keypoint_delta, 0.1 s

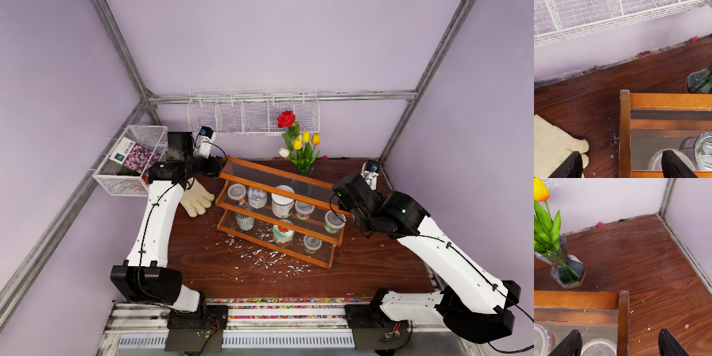R 267 543 394, 25 56 79, 95 1 -31, 60. L -187 546 537, 29 61 74, 94 -1 -35, 60. Camera 891, -1 77 64, 100 1 0

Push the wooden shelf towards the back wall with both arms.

R495498496516500499506496495 L500500500496500502504500498
